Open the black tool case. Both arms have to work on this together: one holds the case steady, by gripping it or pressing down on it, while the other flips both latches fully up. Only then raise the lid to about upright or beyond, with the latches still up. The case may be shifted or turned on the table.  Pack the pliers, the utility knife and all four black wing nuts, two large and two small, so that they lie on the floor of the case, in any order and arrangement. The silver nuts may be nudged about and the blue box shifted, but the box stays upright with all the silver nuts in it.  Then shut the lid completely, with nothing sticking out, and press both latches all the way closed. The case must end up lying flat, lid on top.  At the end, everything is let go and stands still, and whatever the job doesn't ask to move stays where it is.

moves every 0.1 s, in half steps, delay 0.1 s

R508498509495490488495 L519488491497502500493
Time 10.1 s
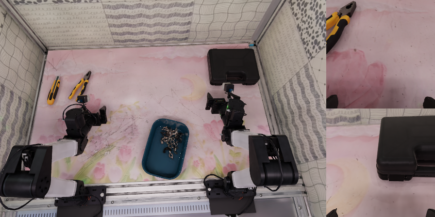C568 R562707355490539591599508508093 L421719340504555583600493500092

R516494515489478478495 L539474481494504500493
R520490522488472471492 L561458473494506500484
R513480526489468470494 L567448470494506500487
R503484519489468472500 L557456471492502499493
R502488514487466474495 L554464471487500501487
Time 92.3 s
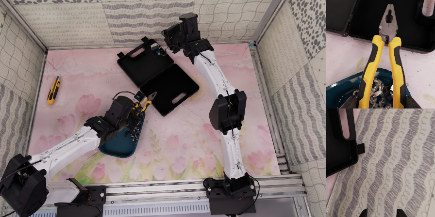C568 R499674409445552566469415542031 L472702329528576559580515442052

R500492500 L562468568525500513490
R500492500 L546466555524498509490
R500492500 L548468554525502510490
R500492500 L547468560525502513490
R500492500 L562470573526504514490
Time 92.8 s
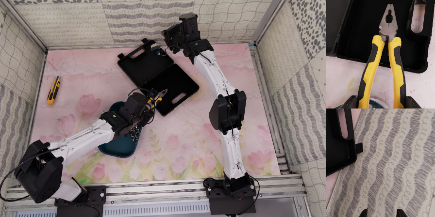C568 R499675409445552565469415542031 L483703335528575560576521438052

R499492501 L546470558523502511490
R500492500 L533474564521500508490
R500492500 L524478578521498508490
R500494500 L531484598521498508490
R500494500 L519492606519496507490
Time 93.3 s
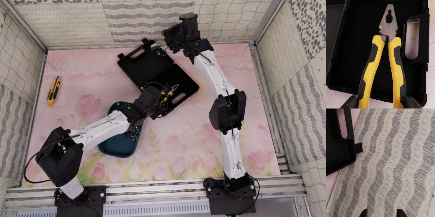C568 R499674409445552566469415542031 L495705346529573562570528434052

R500496500 L502494611518494505490
R500494500 L492492611515494502490
R500496500 L492480585515494502490
R500496500 L497490578514496501490
R500496500 L498502574514496501490
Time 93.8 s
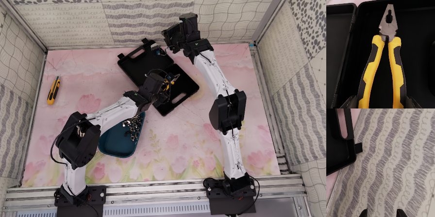C568 R499674409445552566469415542031 L495710362527572564571530436052

R500496500 L502522562514496501490
R500496500 L502538544513496502490
R500496500 L494536529513494502490
R500496500 L493528525514494501490
L490520522514494501490
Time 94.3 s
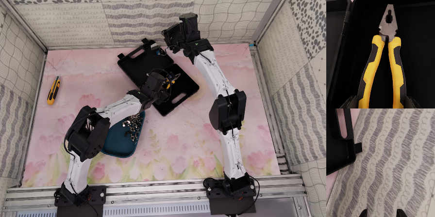C568 R499674409445552566469414541031 L497720366528572564570531435052

L490518522513494502490
L489506523511494501490
L487502519508494503490
L484502515507494505514
L484500515507494505511
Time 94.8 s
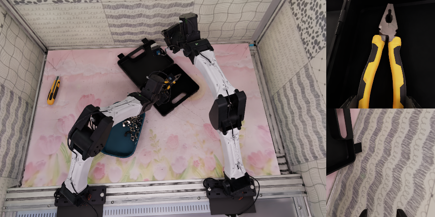C568 R499674409445552566469414541031 L498722367530570565570531436054

L482502513507492505509
L478510506502492509500
L477518499499494511500
L479520497496496511500
L482502495495496510500
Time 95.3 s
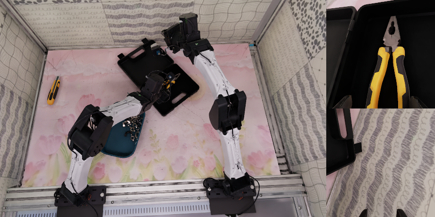C568 R499674409445552566469414541031 L498720370529566569571533438063

L486484493495498507500
L491462490495498507500
L498442489
L505422490
L512410495504498496500
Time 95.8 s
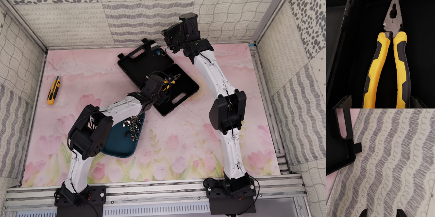C568 R499674409445552566469414541031 L495722368525571566570534437063

L511406498507498493500
L513414497507500493500
L516424494506500495500
L517430493503500495500
L517430493503500495500
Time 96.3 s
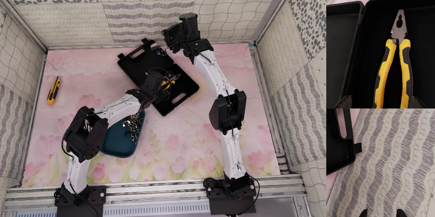C568 R499674409445552566469414541031 L495715368524571567570535438063

L517428493505500493500
L515426492505500493500
L516428494506500492500
L514434495506500492500
L514438498506500492500
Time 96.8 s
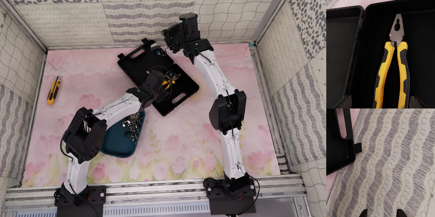C568 R499674409445552566469414541031 L496713367524571566570535437063

L514442498506498492500
L514444498506498492500
L514444498506500492500
L513448499506500492500
L508462501505500493500
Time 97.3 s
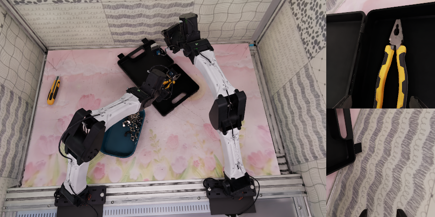C568 R499674409445552566469414541031 L497707367525569568570535438063

L503486500
L500508497
L499516496
L500514497
L500514497
L500514497
L500514497
L500514497
L500512497
L500512497
L500512497
L499512499
L499512499
L499510499
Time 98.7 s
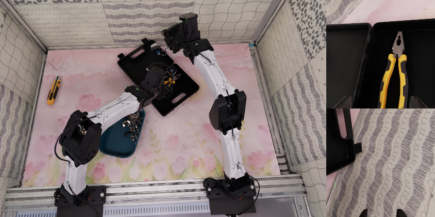C568 R499674409445552566469414541031 L497704367526568569571535439063

L500508500
L500506500
L500506500
L500506500
R525506507491512505500 L501506501
R551510516485522510500 L501504501
R575516519478532514500 L470500502499496499500
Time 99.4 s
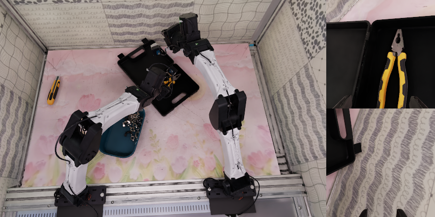C568 R499674409445551566470414542031 L497705367526568568571535439063

R596522522471540515500 L440494505497492497500
R578526516474534510500 L445490504499492496500
R563530508475532508500 L430464511503490492500
R552526502477528507500 L427436517507488486500
R551522500478530509500 L417426515508488485500
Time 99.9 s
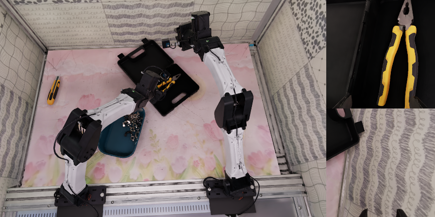C568 R513675412454555569487418556031 L487714365521574564573532439063

R545522500480524507500 L437428516511490485500
R552520499480526507500 L434440513509490486500
R560524498477528507500 L431450510508490488500
R565522496477532507500 L419454508505488488500
R553518496480526504500 L434448510506490489500
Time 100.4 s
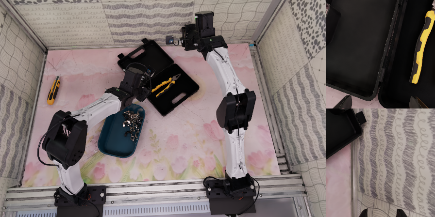C568 R520677412459560569500424565031 L472711366519574564579528445063

R552516492481526506500 L433444514508490488500
R552516489480528507500 L431446510508490488500
R559516488478530509500 L419454505506490489500
R552516489480526507500 L434454507508492491500
R553524485478526506500 L431454510508492491500
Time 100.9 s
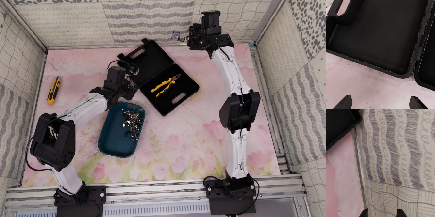C568 R528676411465563569513430570031 L456710367516575564585523452063

R557526479476528506500 L431454510508494491500
R561524475476530506500 L420456506506492492500
R554522476480526504500 L433454506507494493500
R559524470478526506492 L432456504507494493495
R562528464477528507492 L430460503505494493495
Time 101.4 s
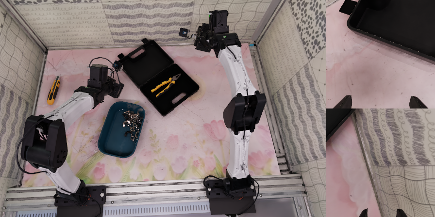C568 R536676408471568568525437574028 L441709369514575565589520459061

R569528457474530507500 L421464501503494492500
R559524467478526506500 L433466500503494495500
R558522460478526506495 L432466499503494495500
R557524450477526507495 L432468496503496495500
R562528440474528507500 L422468497502494493500
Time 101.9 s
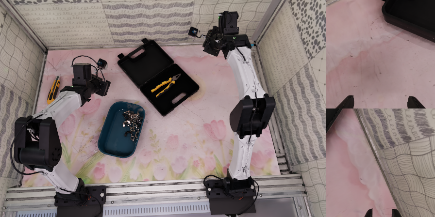C568 R546677401476573564539447575019 L428710370512575565592515464059

R554522452478524506500 L434468497503496495500
R553518448478526506500 L431470497502494496500
R552522438477528507500 L433470500503496495500
R556526424473530508500 L422470502503494495500
R548524439477524504500 L436468506503496495500
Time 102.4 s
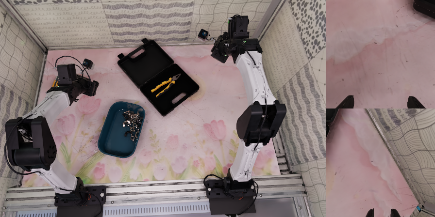C568 R555676391481578560552456574019 L412710369510577564595511471059

R548520439477526504491 L433472509502496496500
R548524431476526506491 L431480510500496494500
R555528417470530508495 L422490508498494494500
R548524431476526506500 L436494503498496494500
R544522435476526506500 L433494503498496494500
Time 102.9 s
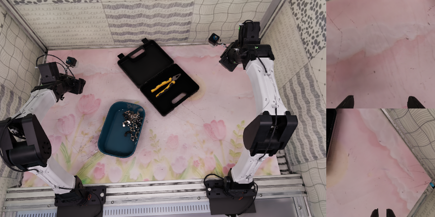C568 R562674380485581556563464569011 L398709370508576564597509478059

R538530432474526507500 L435492504499496496500
R542534423470528508500 L422490508498494494500
R537534436473524505500 L435490504499494496500
R531534441474524507495 L430492503499494496500
R521540442473526508500 L432494501498496494500
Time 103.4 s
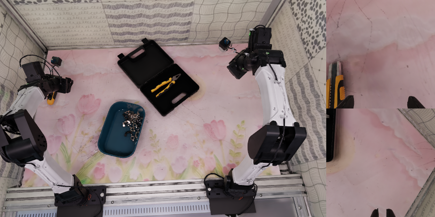C568 R569673369488585551574474562006 L382711370505578563599505485059

R521546436468528509500 L419494505498494494500
R519540449474524507505 L435492502498496494500
R510550448470530508496 L435494499498496494500
R501562443467536511500 L436496500496496493500
R500558452470530508500 L452494503498498494500
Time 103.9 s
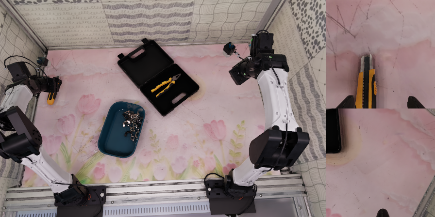C568 R570678362489590543584486552000 L369713372504579561600502491059

R490564461470530508500 L469492498
R476564473473528508500 L492488494
R469568477473528508500 L501484499
R477564480474524504500 L503482503
R485560489477522501500 L501482504
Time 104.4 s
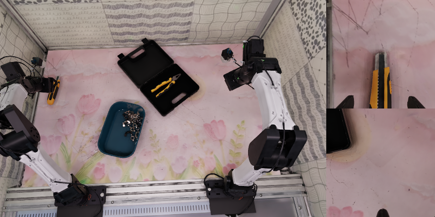C568 R566684357488593535591496542000 L364714371504580560600501493059

R489560494477518501500 L501484504
R489564494477514501500 L501490501
R490566495479512500500
R492564494480510499500
R492560497480510499500
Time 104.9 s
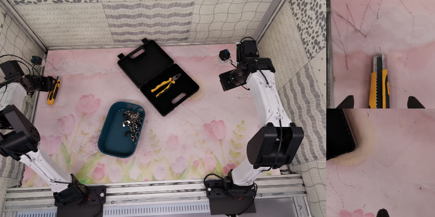C568 R562687357488594533594500534000 L365712371506580560600500491059

R493560498480510499500 L497496500
R493560498480508499500 L497496500
R497554497483506496500 L497496500
R500548497485504495500 L499496501
R503546495485504495500 L499496501
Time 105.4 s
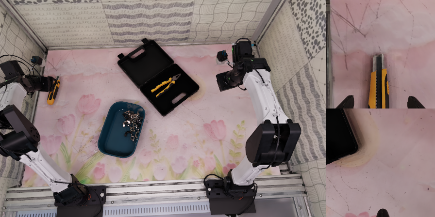C568 R560689358488594531595503530000 L365712371506580560600500491059

R505546493485504495500 L497496500
R505546493485502495500 L497496500
R505546493485502495500
R505542493486502496500
R502526493490500498500 L499496501
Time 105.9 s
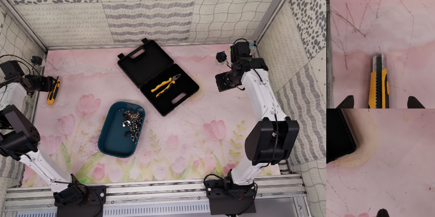C568 R561694357489596526596503529000 L365712371506580560600500491059

R502508496
hold
hold
hold
hold
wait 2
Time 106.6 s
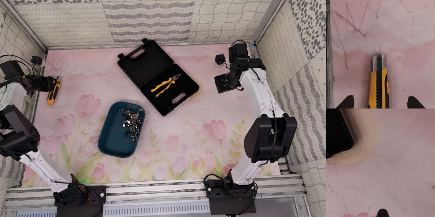C568 R561695357490596524596503529000 L365712371506580560600500491059

hold
hold
R500496503
R500496503
R500496503
R500496503
R500496503
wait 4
L497520505500498500500
L496540511500496500500
L496558514
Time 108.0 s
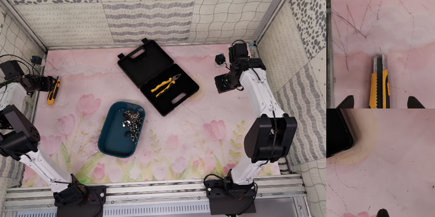C568 R561695357490596524596503529000 L365712372505579561600501491059

L499578511496494498500
L504598507493496495500
L508606501489496494500
L509596498489498494500
L510580496490498495500
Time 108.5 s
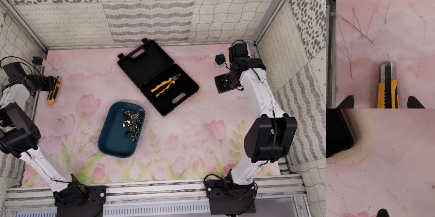C568 R561695357490596524596503529000 L362717375502577564600503493059

L509564495492498497500
L512558492490498495500
L513558491489498494460
L513560488489500494460
L516560488489500494476
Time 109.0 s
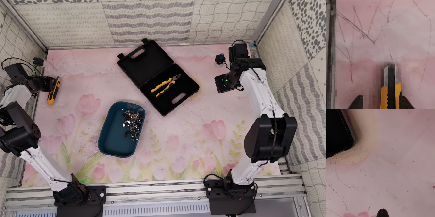C568 R561695357490596524596503529000 L362719376501576565600503494030

L516560488489500494500
L515554487489500494500
L510534491492500497500
L509526489492500497500
L509526489492500497500
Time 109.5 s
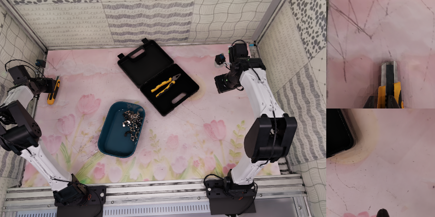C568 R561695357490596524596503529000 L362723376502577564600502494017

L508508488492500497500
L508492488492500497500
L508460488492500497500
L509428486492500497500
L508404488493500498500
L502378496
L496380504508500503500
L493392507512500505500
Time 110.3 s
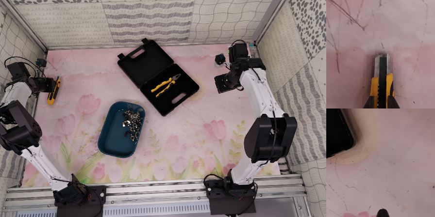C568 R561695357490596524596503529000 L364719374505582556600498494017

L494408505512500505500
L493418507512500505500
L491418511514500507500
L488416513517500507500
L489420515517500507500
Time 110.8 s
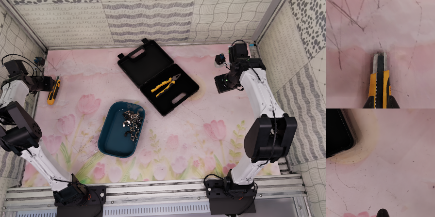C568 R561695357490596524596503529000 L365716373506583556600497494017

L494438511514500507500
L498468507508500503500
hold
L500514500
L500516500
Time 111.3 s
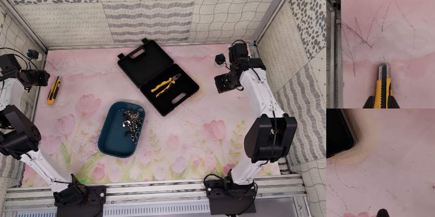C568 R561695357490596524596503529000 L364706375502578562600502494017

L501516499
L503516500
L503516500
L501516499
L501516499
L503516497
L503514497
L500514497
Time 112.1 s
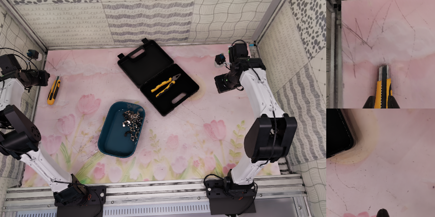C568 R561695357490596524596503529000 L364706375503578562600501494017

L499510499
L500506500
hold
hold
hold
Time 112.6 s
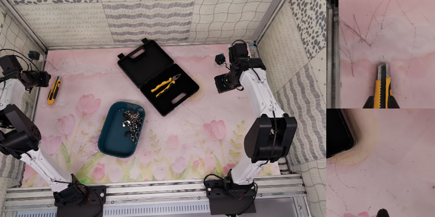C568 R561695357490596524596503529000 L364708375503579561600501494017

hold
L499512496500500500512
L501528492500500500512
L501542489500500500519
L499544487500500500513
L495538491504500502520
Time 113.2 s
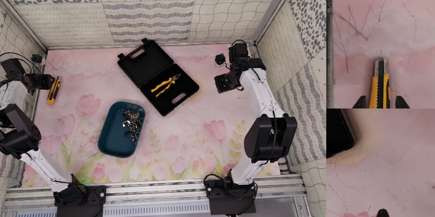C568 R561695357490596524596503529000 L365714372504580559600499494040

L492538494505500503514
L490540498505500503512
L490540504504500504505
L490538509
L491538511
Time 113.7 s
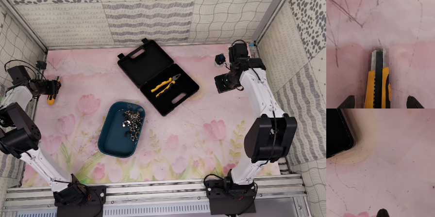C568 R561695357490596524596503529000 L366722371504580560600499494057

L492532509
L494526508
L496514504
L497506503
L497506500501500501460
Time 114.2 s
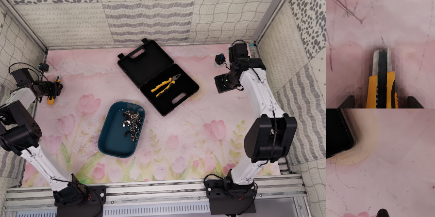C568 R561695357490596524596503529000 L365727373504579561600500494057

L497506500501500501460
L499504499499500501477
L499506499499500501485
L499506499499500501485
L499506499499500501485
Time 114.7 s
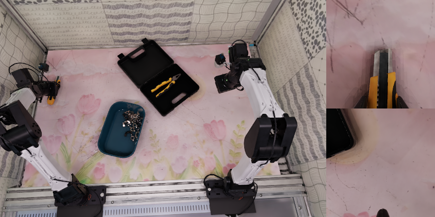C568 R561695357490596524596503529000 L365727373503579562600500494031

L500494497
L500484497
L500464497
L500444497
L499420496
L497396497
L496378501
L495362507508500506490
L494376508511500506490
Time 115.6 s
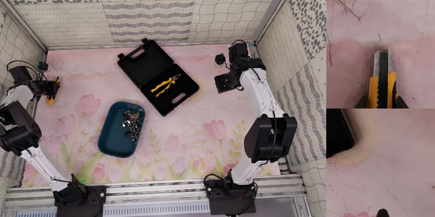C568 R561695357490596524596503529000 L365722372506582557600497494031

L493398507511500506490
L496422504508500506490
L497434503508500506490
L495432507511500506490
L494430508511500506490
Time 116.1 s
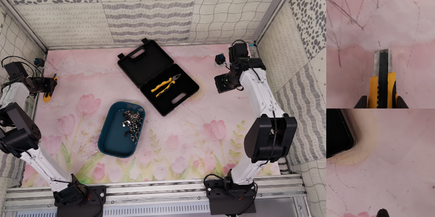C568 R561695357490596524596503529000 L365717371506582557600497494031

L492434509511500506490
L492446509510500505490
L497472505505500503490
hold
L502514496
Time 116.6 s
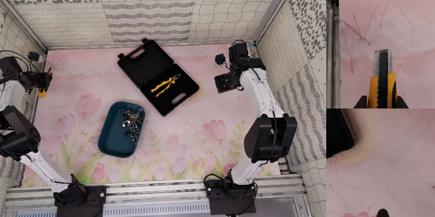C568 R561695357490596524596503529000 L364707373503578562600501494031

L502516496
L500514497
L500514497
L500514497
L500514497
L500514497
L500514497
L500512497
L499512499
L500510500
L500510500
L500510500
L500510500
L500506500
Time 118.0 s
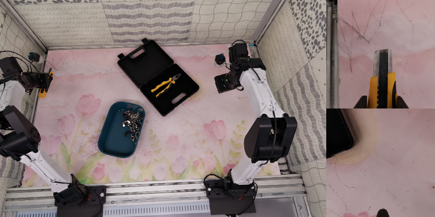C568 R561695357490596524596503529000 L365708373504579561600500494031

hold
hold
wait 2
L527490500501504501490
L557480501501508501490
L552478499501508501490
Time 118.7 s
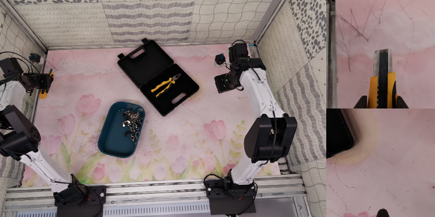C568 R561695357490596524596503529000 L366711371505581559600499494031

L568452507505510503490
L575428509511510506490
L582418505511510506490
L568424504512508505490
L566428505511508504490
